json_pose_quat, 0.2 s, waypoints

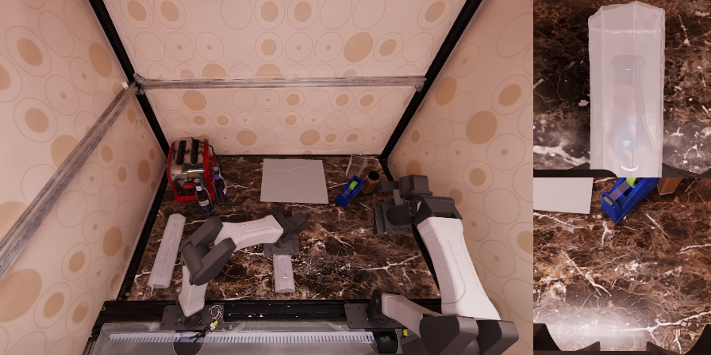R 204 -322 199, 41 1 -91, 3 -100 0, 50. L 198 2 18, 25 -2 -97, 4 -100 4, 74. Camera -125 62 876, 64 -1 -77, -1 -100 0
{"right": {"position": [0.204, -0.322, 0.199], "rotation": [0.000, -0.978, -0.013, -0.209], "gripper": 0.050}, "left": {"position": [0.198, 0.002, 0.018], "rotation": [0.015, 0.992, 0.022, 0.124], "gripper": 0.074}}

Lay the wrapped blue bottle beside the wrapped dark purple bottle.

{"right": {"position": [0.203, -0.322, 0.200], "rotation": [-0.001, -0.979, -0.014, -0.203]}, "left": {"position": [0.199, 0.000, 0.020], "rotation": [0.016, 0.992, 0.021, 0.126], "gripper": 0.023}}
